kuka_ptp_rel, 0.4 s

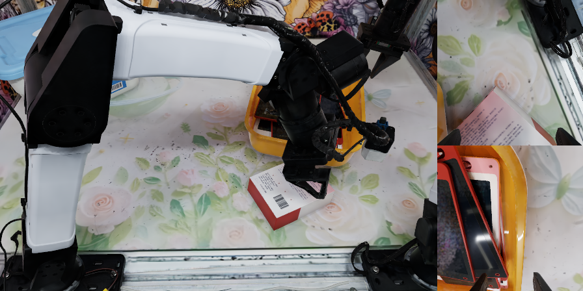R joints -5 131 125 -89 -10 10, 422 -301 111, -6 19 -98, -26 -95 -16, 41. L joints -66 115 94 -50 18 42, 129 -135 108, -16 -41 -90, -93 38 0, 82. Camera -196 42 547, 67 0 -75, -1 -100 -1

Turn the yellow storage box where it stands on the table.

R: PTP_REL {A1 -0.01, A2 -0.01, A3 -0.29, A4 0.23, A5 0.09, A6 -0.03}
R: GRIP(40.4)
L: PTP_REL {A1 -0.09, A2 -0.52, A3 -0.69, A4 0.54, A5 -0.16, A6 -0.23}
L: GRIP(80.7)
